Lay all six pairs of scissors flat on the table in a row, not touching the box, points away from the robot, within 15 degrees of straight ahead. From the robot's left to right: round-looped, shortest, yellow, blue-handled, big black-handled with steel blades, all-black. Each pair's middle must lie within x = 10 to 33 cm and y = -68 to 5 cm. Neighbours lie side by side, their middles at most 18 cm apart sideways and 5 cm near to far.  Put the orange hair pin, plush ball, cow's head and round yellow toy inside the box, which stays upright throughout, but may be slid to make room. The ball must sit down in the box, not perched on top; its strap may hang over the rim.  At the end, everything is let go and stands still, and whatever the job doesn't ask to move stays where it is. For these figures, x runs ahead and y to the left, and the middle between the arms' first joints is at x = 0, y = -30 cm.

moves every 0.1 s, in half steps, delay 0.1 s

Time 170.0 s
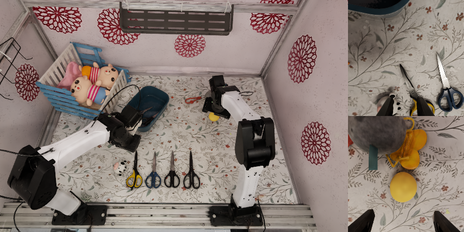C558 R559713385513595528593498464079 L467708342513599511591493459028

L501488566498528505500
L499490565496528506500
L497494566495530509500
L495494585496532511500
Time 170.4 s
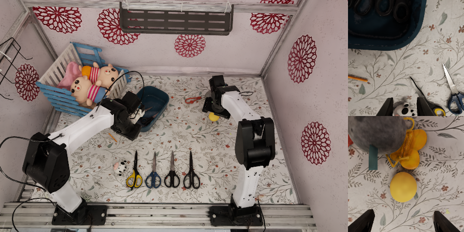C558 R559713385513595528593498464079 L467706354510599509586496449028

L495500563496526506500
L493502559496526506500
L492502564495528509500
L495500576497526508500
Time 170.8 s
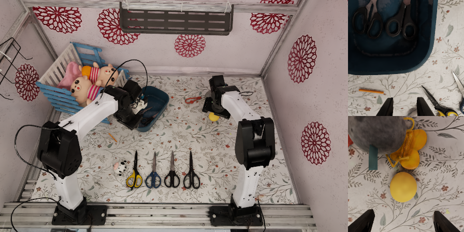C558 R559713385513595528593498464079 L466705365508599508579498439028

L491510582496528511500
L487516578495532513500
L488518562495528512500
L485526552495526512500
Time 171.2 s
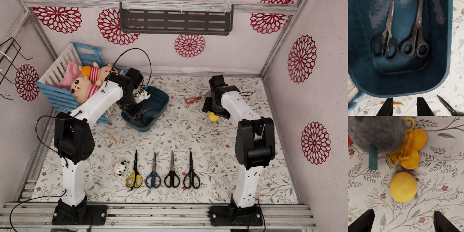C558 R559713385513595528593498464079 L466705379504600508571502430028

L485530541495524512500
L488530544495522509500
L491532540495518509500
L492526524495514507500
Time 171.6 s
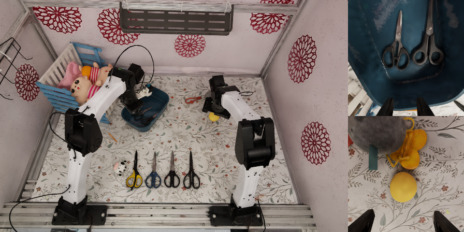C558 R559713385513595528593498464079 L464709385501600507564505423028

L493526517496510504500
L493526512496510504500
L495528518497508504500
L495530521499508503500
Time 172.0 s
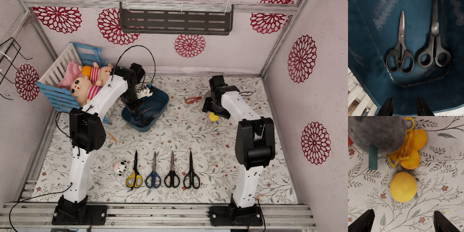C558 R559713385513595528593498464079 L464710386498600506560505420028

L495532518497508504500
L496530520498508501500
L497528521498506501500
L497524517
